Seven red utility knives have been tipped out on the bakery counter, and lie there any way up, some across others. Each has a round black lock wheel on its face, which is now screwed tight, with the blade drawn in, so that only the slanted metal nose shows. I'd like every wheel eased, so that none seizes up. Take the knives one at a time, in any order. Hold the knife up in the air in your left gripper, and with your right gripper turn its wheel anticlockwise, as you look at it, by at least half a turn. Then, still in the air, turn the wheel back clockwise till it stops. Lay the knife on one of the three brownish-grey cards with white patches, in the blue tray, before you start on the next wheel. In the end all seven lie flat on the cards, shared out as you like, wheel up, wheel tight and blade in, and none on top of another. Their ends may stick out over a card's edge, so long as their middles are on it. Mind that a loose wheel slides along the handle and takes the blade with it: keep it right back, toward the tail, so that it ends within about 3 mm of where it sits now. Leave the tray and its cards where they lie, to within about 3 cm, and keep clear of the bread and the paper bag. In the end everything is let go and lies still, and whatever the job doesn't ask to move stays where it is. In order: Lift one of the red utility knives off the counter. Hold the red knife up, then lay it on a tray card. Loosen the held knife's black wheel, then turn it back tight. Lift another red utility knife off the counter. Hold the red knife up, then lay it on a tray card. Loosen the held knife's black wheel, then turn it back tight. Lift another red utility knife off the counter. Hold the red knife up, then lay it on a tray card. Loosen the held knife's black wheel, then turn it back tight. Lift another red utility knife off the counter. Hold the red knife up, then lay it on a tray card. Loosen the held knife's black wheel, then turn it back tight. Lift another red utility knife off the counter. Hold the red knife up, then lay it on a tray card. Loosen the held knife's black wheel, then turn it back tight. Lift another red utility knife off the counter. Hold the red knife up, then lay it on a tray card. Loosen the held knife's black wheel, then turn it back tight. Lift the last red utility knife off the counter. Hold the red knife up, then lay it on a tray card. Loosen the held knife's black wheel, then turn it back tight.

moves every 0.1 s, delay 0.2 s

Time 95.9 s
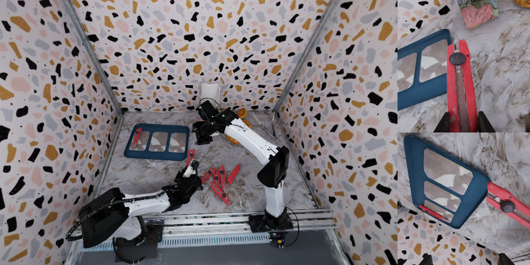C552 R502671373456586524524537410060 L487696347506543590592532478027

R555534456485484484500 L454492532506491486490
R553534451485481483500 L454491531506492487490
R553537446485479482500 L454491532506492488490
R543531450484483484500 L466488523507493491490
R544533447484482484500 L466490523506494492490
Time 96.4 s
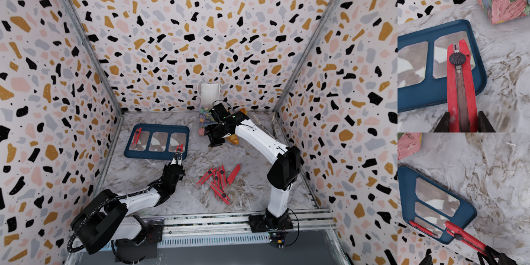C552 R517679373461590521535535413060 L472699357507545589597518483027

R545534446484482484500 L462494524505493492490
R542531446483485485500 L463495520505492494490
R537525450483487486500 L460496522505492495490
R533521453483489487500 L460494524506493495490
R534523451482490487500 L452496529506492494490
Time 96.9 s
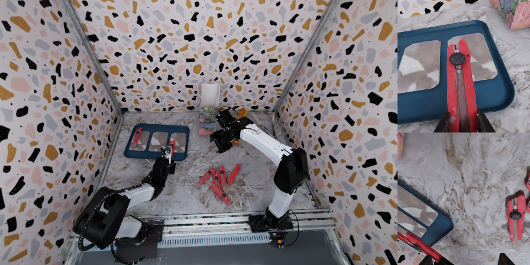C552 R524685369465592518549534420060 L464700364510545589598511484027

R536524450481490486500 L448493532506492495490
R537524450482490486500 L451488534508494495490
R536523450482490487500 L453482537510495495490
R536523448481490487500 L453481538510495496490
R536522449481490487500 L452483536509495497490
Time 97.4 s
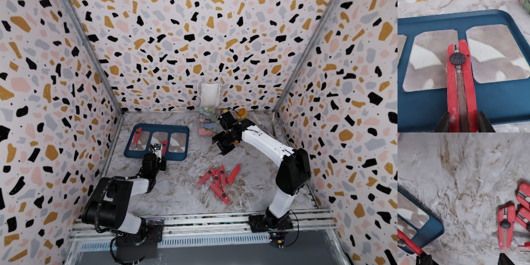C552 R528689367468593516556533424060 L449707372510549587599504487027

R535523449481491487500 L451485535509495498490
R536523448481491486500 L449487534509495498490
R536523447481491487500 L448488533508495499490
R535522447481490487500 L448488533508495500490
R535522447480490487500 L447487532507495501490
